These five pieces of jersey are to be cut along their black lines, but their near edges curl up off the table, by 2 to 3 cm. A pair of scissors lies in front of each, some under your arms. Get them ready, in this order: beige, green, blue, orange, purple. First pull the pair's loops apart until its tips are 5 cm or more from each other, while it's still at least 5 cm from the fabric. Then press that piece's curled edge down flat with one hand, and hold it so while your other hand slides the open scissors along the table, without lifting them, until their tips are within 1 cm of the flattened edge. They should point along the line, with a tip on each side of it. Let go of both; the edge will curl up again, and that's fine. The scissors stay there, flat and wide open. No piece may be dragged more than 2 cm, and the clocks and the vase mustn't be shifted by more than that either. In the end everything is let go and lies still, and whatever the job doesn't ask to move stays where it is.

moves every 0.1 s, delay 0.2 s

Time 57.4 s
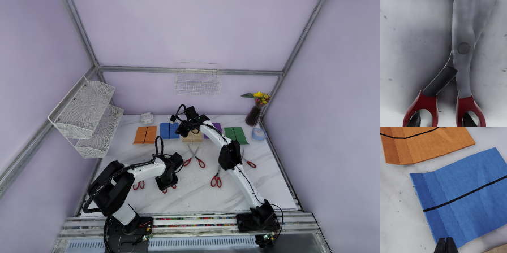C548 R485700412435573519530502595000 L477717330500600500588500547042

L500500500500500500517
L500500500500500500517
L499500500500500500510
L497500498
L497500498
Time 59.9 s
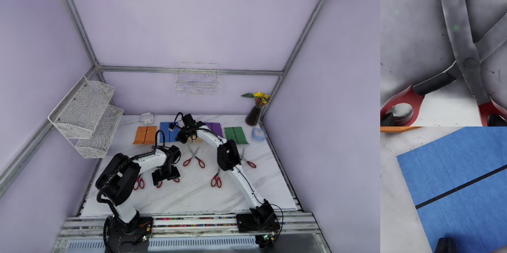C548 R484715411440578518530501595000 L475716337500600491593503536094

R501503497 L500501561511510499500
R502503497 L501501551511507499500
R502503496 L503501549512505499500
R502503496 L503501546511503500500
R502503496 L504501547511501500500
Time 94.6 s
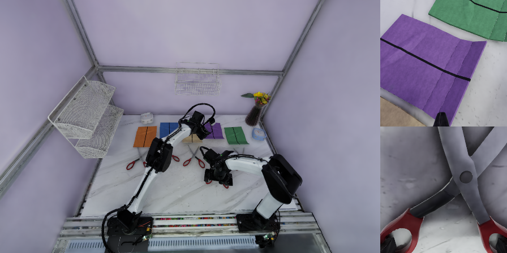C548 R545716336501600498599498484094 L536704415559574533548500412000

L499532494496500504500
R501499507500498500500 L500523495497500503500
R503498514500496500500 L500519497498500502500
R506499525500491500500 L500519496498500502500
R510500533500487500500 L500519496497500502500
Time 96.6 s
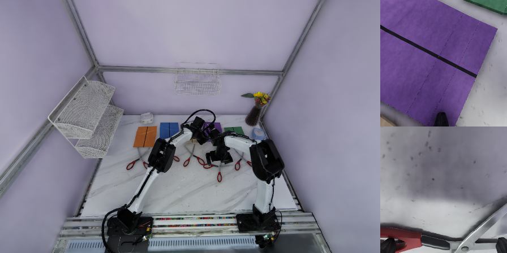C548 R549714365500600495599501513094 L536716413556577530549499413000

R504505516503500499500
R504505513
R504505509
R503505507
R503505506
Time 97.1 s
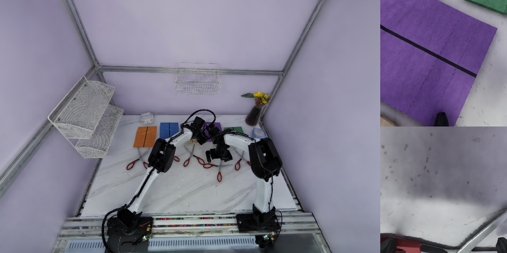C548 R549714368499600496599501513094 L536716413555578530549499413000

R503505506
R503505506
R503505506
R503504506
R503504505
R503504505
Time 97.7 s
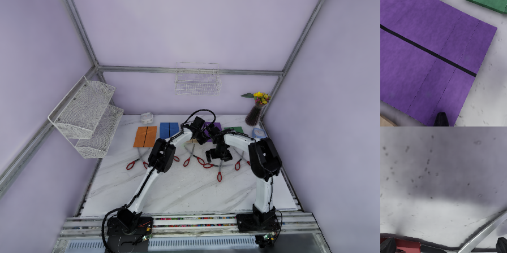C548 R549714369499600496599501514094 L536716413555578530549499413000

R503504504
R501493501501502498500
R500482498501504498500
R498481494501511498500
R495482486500518500500
R494486478499524500500
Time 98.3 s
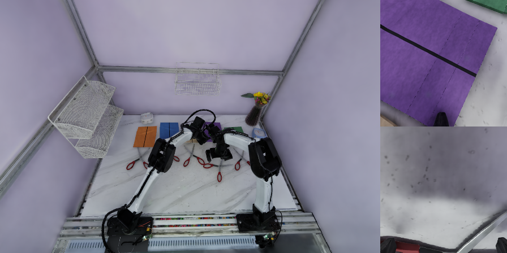C548 R550713371501600499599500512094 L536716413555578530549499413000

R492486475499526501500
R492487473499527501500
R493488474499528501500
R493489475499529501495
R493489476499529502495
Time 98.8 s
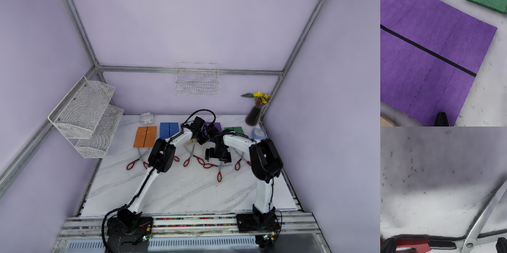C548 R548712367502600499599498486094 L536716413555578530549499413000

R492489476500529502495
R492489477500529502500
R491489478500528502500
R492489479500525502500
R494490480500522502500
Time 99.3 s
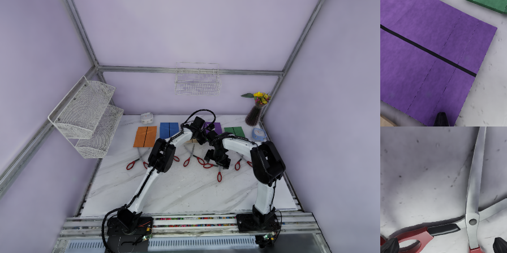C548 R546712361502600498589497454088 L536716413555578530549499413000

R494490480500520502500
R494490481500519502500
R494490481500519502500
R495490483500515502500
R497490486499510502500
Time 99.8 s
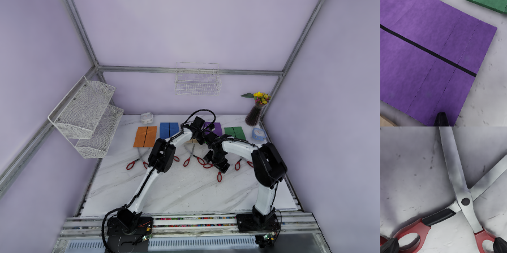C548 R544712358502600499575498434088 L536716413555578530549499413000

R498490488499506502500
R498491488499503502500
R498491488
R499491488
R499491490
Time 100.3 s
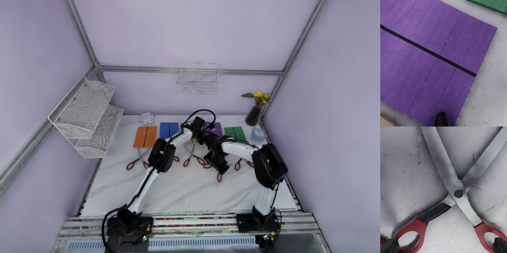C548 R543712357502600499567498426088 L536716413555578530549499413000

R499495491
R501499493
R501502495
R501501497
hold
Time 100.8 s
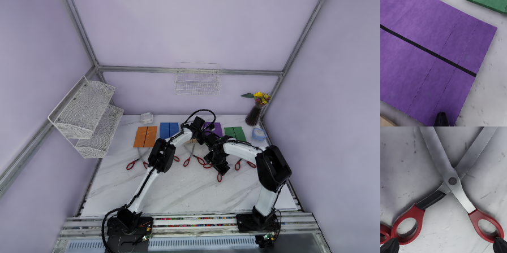C548 R543709355500600499567500426088 L536716413555578530549499413000

hold
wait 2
R498506500
R497510500
R496513500
R496512502
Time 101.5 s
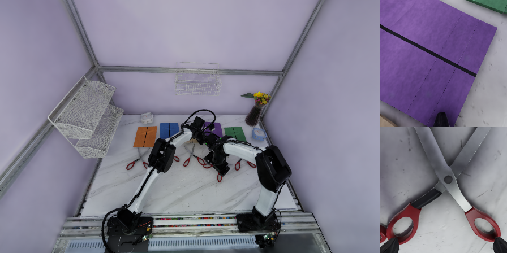C548 R543709354500600498567499426088 L536716413555578530549499413000

R497512504
R498514504
R499516503
R499517503
R498515504
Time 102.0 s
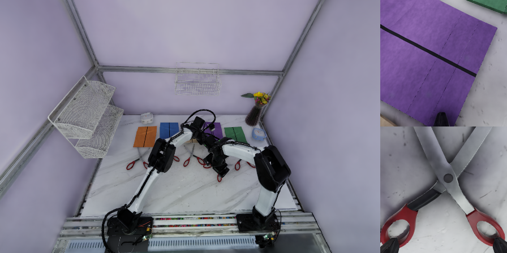C548 R542712353500600498567499426088 L536716413555578530549499413000

R498512504
R498509504
R498508504
R499507503
R499507503
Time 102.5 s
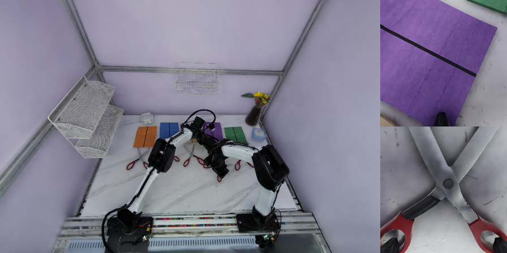C548 R542714353500600498567499426088 L536716413555578530549499413000

R499506502
R500503502
hold
hold
hold
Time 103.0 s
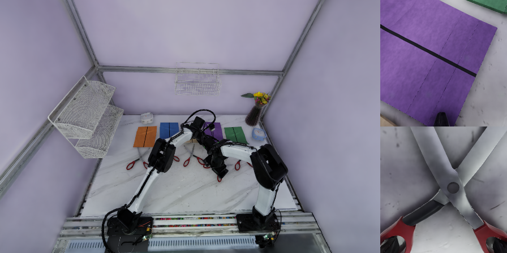C548 R542716354500600498567499426088 L536716413555578530549499413000

R503501501500496499500
R506501501500491499500
R510501503500484500500
R514501505500478499500
R517501507501473499500
R521501510501471498500
R522500512502469497500
R523500514503468497500
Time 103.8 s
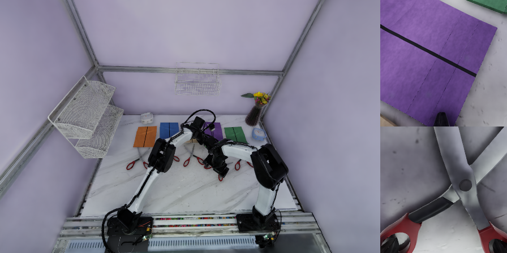C548 R543716354498600497580500440088 L536716413555578530549499413000

R520500514502467497506
R517500515502467497506
R514500519502467497505
R512499522502467497500
R510499525503469498500
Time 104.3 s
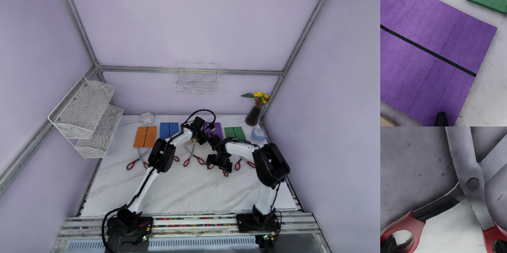C548 R549716357498600496596501471093 L536716413555578530549499413000

R507499527503471498500
R505499528503476498500
R503499528503481498500
R503499523504487499500
R503499520503491499500
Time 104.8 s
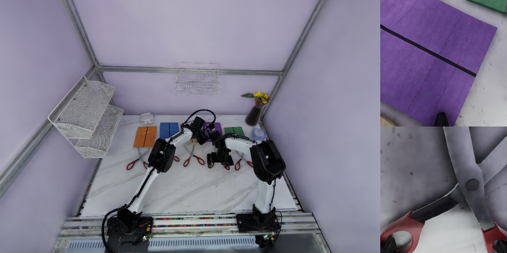C548 R550716363500600494600500503094 L536716413555578530549499413000

R503500520504495499500
R502499522504497499500
R502500519504498499500
R502500520504499500500
R502500520504499500500
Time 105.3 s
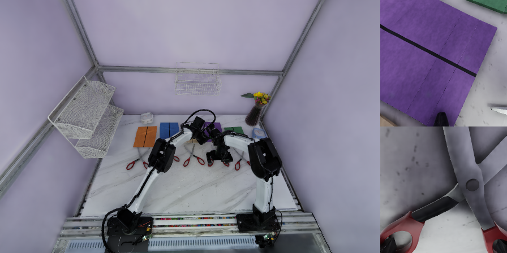C548 R550716367501600494599500512094 L536716413555578530549499413000

R502499521504499500500
R502500520504499500500
R502500517504499500500
R502500515504499500500
R502500514504499500500
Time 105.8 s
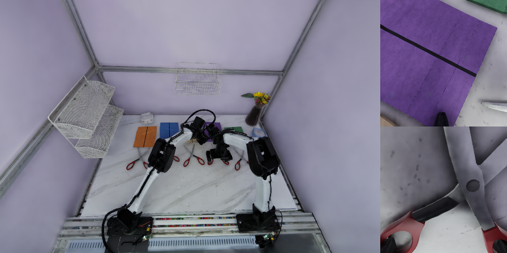C548 R550716369501600494599500512094 L536716413555578530549499413000

R502500514504499500500
R502500514504499500500
R502500513504500500500
R501500510504500500500
R501500507
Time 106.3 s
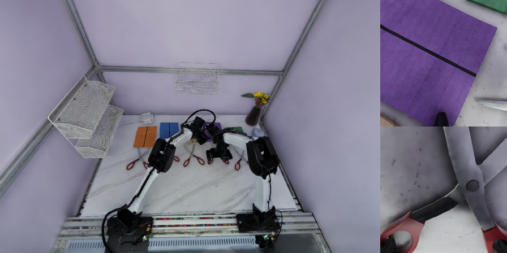C548 R550716371501600494599500512094 L536716413555578530549499413000

R500500504
R500500502
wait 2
R500487502 L501488502
R500475502 L501476505
R503454501 L499455504502500499500
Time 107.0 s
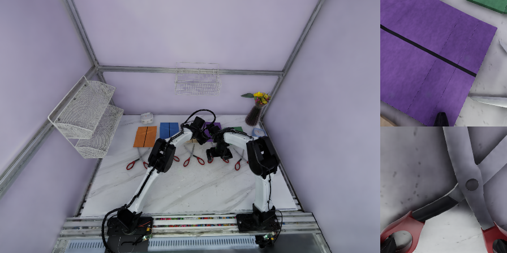C548 R551716373501600497599500513094 L536716413555578530549499413000

R506438495 L497438502504500497500
R504443487496499500500 L486438497502496498514
R500452480495499499500 L479432494502492499507
R495463475494498499500 L474422494503488498500
R496474475494499499500 L479431500505490498500
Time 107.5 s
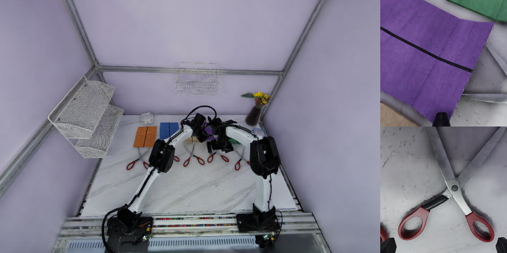C548 R550704379500600503599500512094 L535709412553580527549497413005

R497480477495499500500 L484446505505492497500
R490483478496499500500 L476461503504490498519
R483483480497500501500 L464465499503486499519
R477483480497500501500 L456457496505484499511
R474485481497500501496 L455446502510483497520
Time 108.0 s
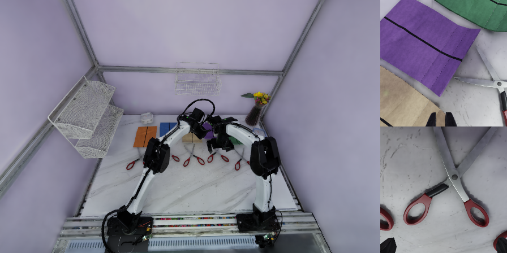C548 R550700377501600501599499513094 L529698408549582529557494418017

R475490481496501500500 L457444506513482495520
R477495481495502500500 L456453505512482496511
R477499480494502499500 L455463504510482497520
R478498480494502499500 L454467504509482497520
R478497481494502499500 L454468503509482497511
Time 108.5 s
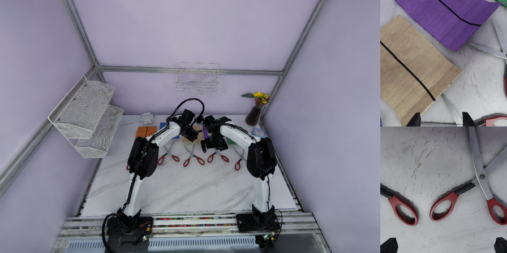C548 R540698376500600503599500515091 L511693401541584535571495430046

R478496481495502499495 L453467502510482497520
R478496481495501499495 L454466501511482497520
R478497480494501499500 L454466501511483498511
R479497480494501499500 L454468501510483498514
R480497480494502499500 L452470500509483498513
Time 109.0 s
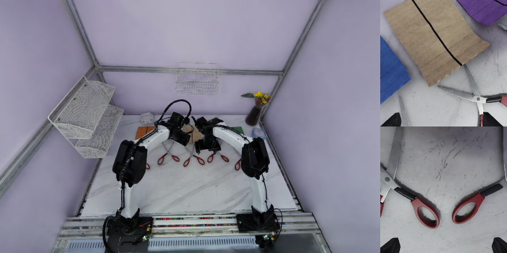C548 R530699375500600503599500515086 L494692395532585541584495445081

R480497480494502498500 L451472499509482499507
R486496480495502498500 L465473501509487499500
R486498480495501498500 L465474501509487499500
R487499480494501498500 L462475499509486499500
R484500482495501498500 L453477495508484500500
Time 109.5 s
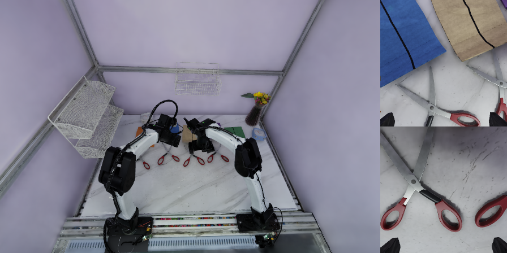C548 R522700374499600503599500516086 L478690391523585546592496461094

R487500482495501498500 L461475499508486500500
R490502480495501498494 L461475499509486500500
R491504482495501498494 L459478496507486501500
R490506483495502498500 L453482492506484501500
R490506485496501499500 L460479495507486501500
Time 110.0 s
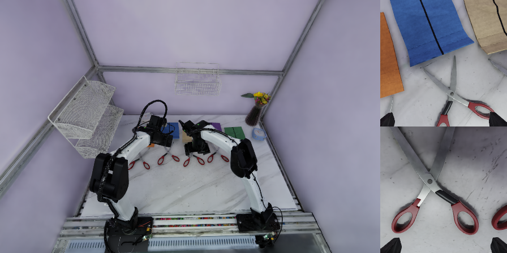C548 R516703372500600502599500516081 L464689387515585550597497477094

R493506485496501499500 L465480495507489501500
R496504486497501500500 L470482495506492502500
R498505486496501499500 L471484495506493502500
R500507484495501498500 L474484495506494502500
R500506485495501498500 L478484495506496502500
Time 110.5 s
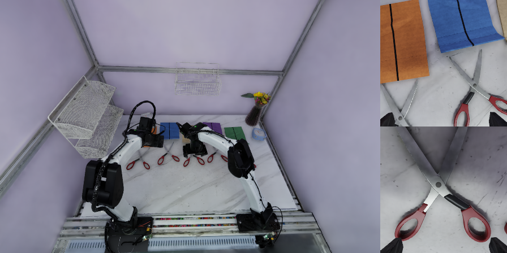C548 R514706372500600502599500515081 L453687384508585552599497488094

R501506484495501498500 L481483497506496502500
R501506483495500498500 L483483497506497502500
R502505482495500498500 L485484497506498502500
R501504483495500498500 L485484497506498502500
R501504483495500498500 L485484497506498502500
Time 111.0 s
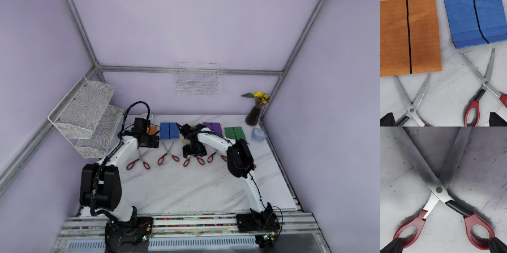C548 R513709372500600502599500515081 L447687382505585552600497494094

R501502483495500498500 L487484498506499502500
R501502482495500498500 L490484498506500502500
R502501482495500498500 L493484499506500502500
R502501482495500498500 L494485499506500502500
R502499482495500498500 L494485499506500502500
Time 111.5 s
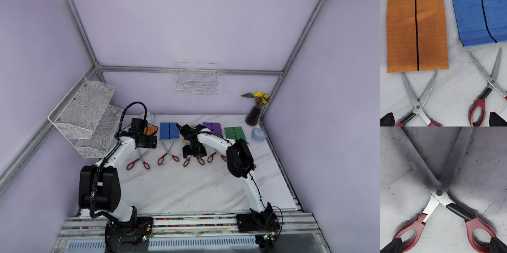C548 R513710372500600502599500515081 L444687382504586552600498496094

R501498483495500498500 L494485499506500502500
R501497485495500499500 L495485501506500501500
R502496488496501499500 L497490503504500501500
R502496492497501499500 L498497503
R502496495 L499500503
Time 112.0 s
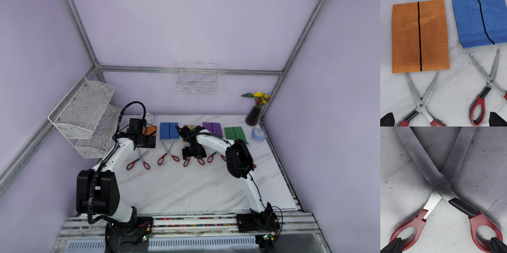C548 R513711370501600500599499516081 L443683381503584555600499496094

R500496498 L499500503
R499496500 L499500502
R498496501
R498496502
R498496502
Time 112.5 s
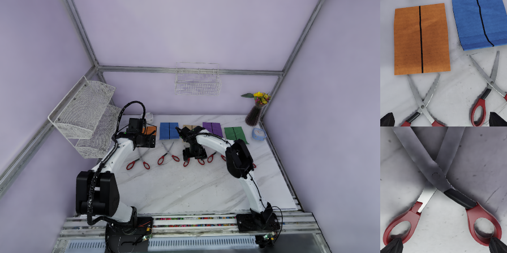C548 R514711368503600497599497515081 L443683381503583556600499495094

R498496502
R499496502
R499496502
R499496502
R499496502
R499497502
R499497502
R499498501
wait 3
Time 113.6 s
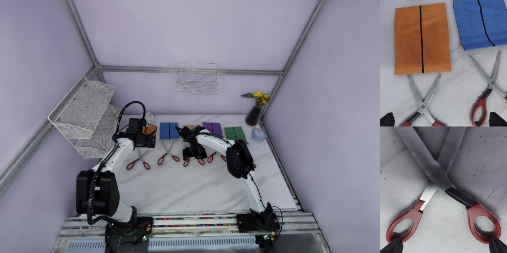C548 R514710368502600498599498515081 L442683381503583556600500496094

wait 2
R499506500
R498510500
R498513500
R499513499
R500516497
R501518497
R502520497
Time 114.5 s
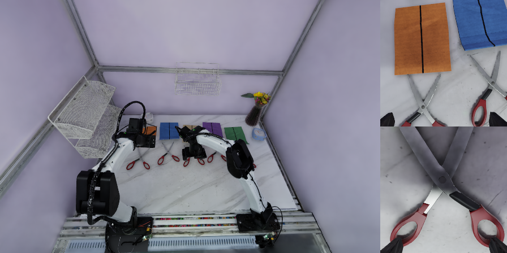C548 R513710369501600500599499515081 L442683381503583556600500496094

R502521497
R502519497
R503518497
R503516497
R503515496498500498500
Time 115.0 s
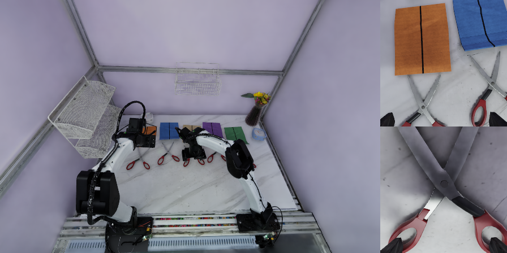C548 R513712369500600500599500515081 L442683381503583556600500496094

R503515496497500498500
R504515496497500498500
R503512497
R502511497
R502509498
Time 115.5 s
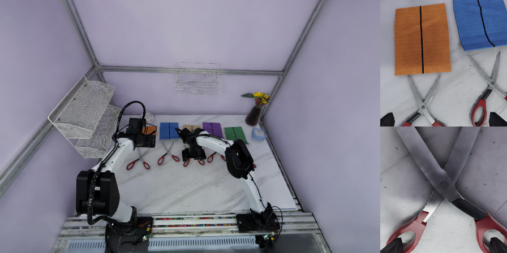C548 R513714368500600500599500515081 L442683381503583556600500496094

R502508498
R502507499
R501504499
R501502500
R501502500
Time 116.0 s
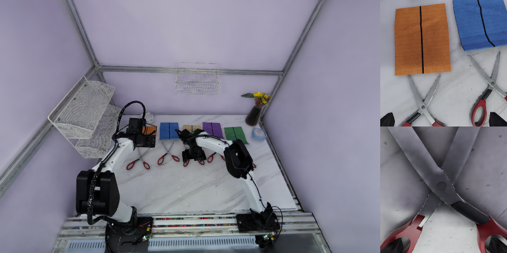C548 R513715368501600499599499515081 L442683381503583556600500496094

R501502500
R501502500
R501502500
R501502500
R501502500
R500502500
R500502500
R500502500
R501502497500506499506
R502502494500511499506
R502502491500517500512
R501502488500520500508
R500501490500516500505
R498501490500516500500
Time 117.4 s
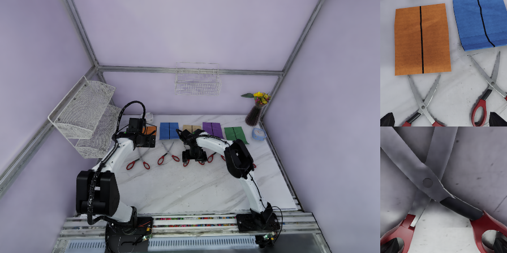C548 R514716367502600498600499505091 L442683381503583556600500496094

R499501489501517500500
R500501490501514500500
R500501490501513499500
R500501490500514499500
R500501491500511499500
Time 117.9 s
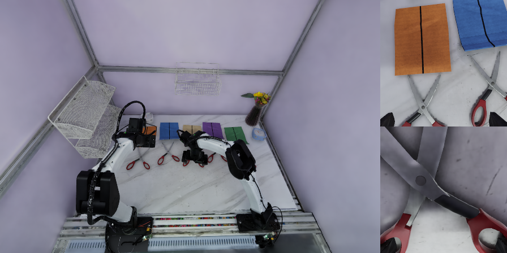C548 R514716365500600498599499487093 L442683381503583556600500496094

R501501492500508499500
R501501493500504499500
R501500493500503499500
R501500493
R501501493
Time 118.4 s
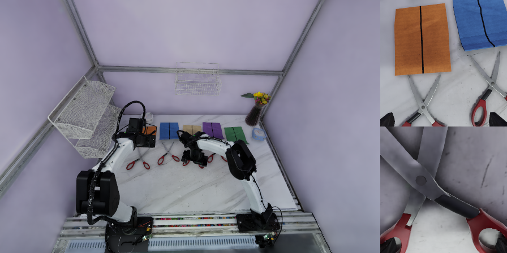C548 R514716364500600499598499479093 L442683381503583556600500496094

R501501493
R501501493
R501499496499501499500
R500497498499500499500
R500487498
R500476498
R500458498501499500500
R500442498503498500500
R513433497509495500500
R528429496514493500500
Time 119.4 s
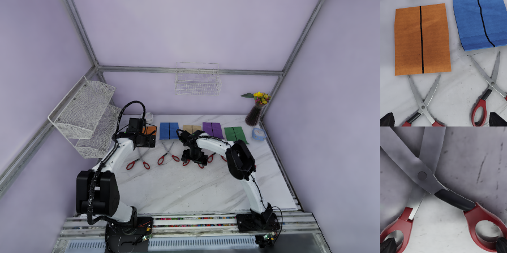C548 R514713364502600498598498478094 L442683381503583556600500496094

R543438494517491499500
R548448497518491500500
R548462502518491500500
R547471508519492500500
R544474509520492500500
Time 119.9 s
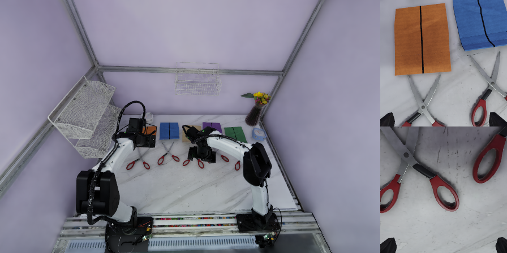C548 R525697360503600506599498486094 L442683381503583556600500496094

R541472510521491501500
R541469510521491502500
R542469511522491502500
R542470511521491502500
R542472510521490501500
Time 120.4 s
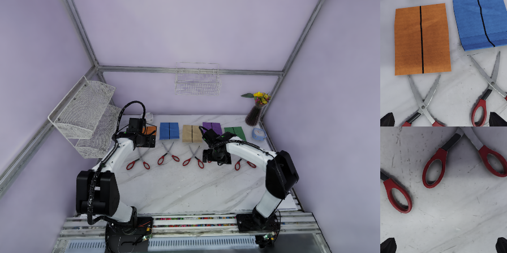C548 R544695358503598519600498494094 L442683381503583556600500496094

R541472510521490501500
R538473509520490500500
R526475509517492500500
R519476509515493500500
R516479508513494501500
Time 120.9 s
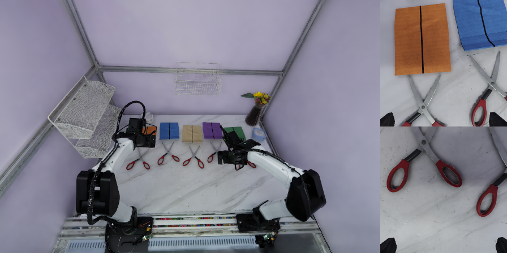C548 R562692358500594533600499501094 L442683381503583556600500496094

R518480506512495501500
R516479505511496502500
R511479506511495502500
R508481506510496502500
R507482505510496502500
